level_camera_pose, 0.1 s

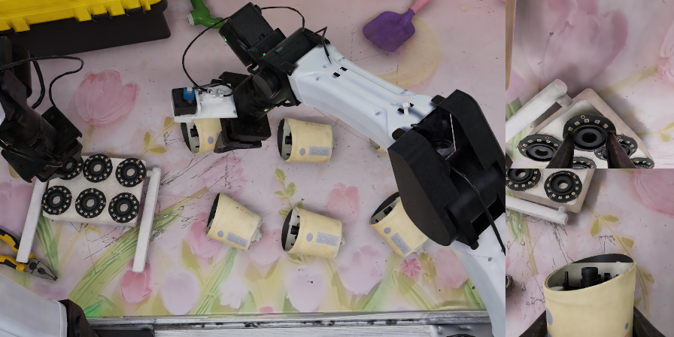R -111 811 349, -60 79 -11, -19 -1 98, 62. L -349 809 298, 5 100 -1, 71 -3 71, 32. Camera 861, -6 94 33, 100 7 0
R472703337440579489481499598062 L413702325505600499571497571032

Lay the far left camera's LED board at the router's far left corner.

R476708337446583489483502599021 L410702325501600500569500572000
